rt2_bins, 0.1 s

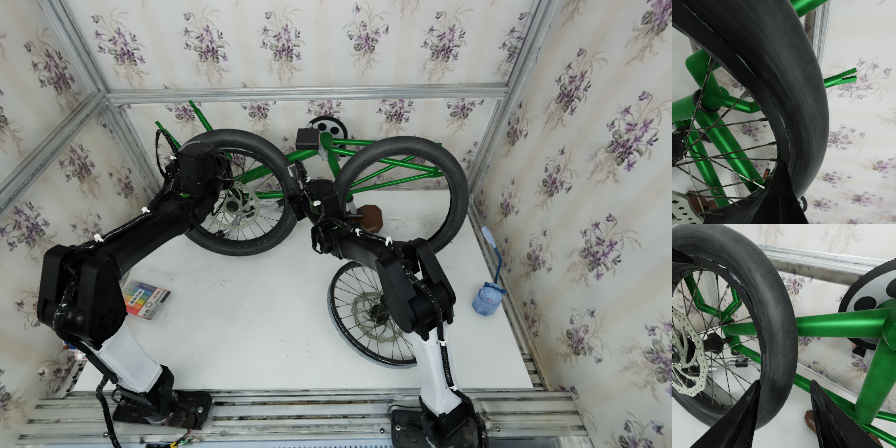R 506 57 243, 84 53 -15, 55 -82 18, 52. L 519 251 327, 97 16 -18, 18 2 98, 0. Camera -156 -99 840, 67 5 -74, 8 -100 0

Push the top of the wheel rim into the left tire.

0 128 128 128 128 128 128 113 130 128 128 125 135 129 255
